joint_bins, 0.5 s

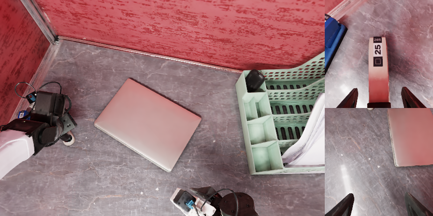R joints 34 77 50 -24 -25 -26, 255 -57 143, 25 65 -72, 93 -37 0, 80. L joints 4 107 65 -27 -21 -41, 402 392 40, 32 37 -87, 75 -66 0, 66. Camera 242 -4 761, 38 10 -92, 23 -97 -1

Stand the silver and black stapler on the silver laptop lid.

128 128 128 128 128 128 219 128 128 128 129 128 128 64
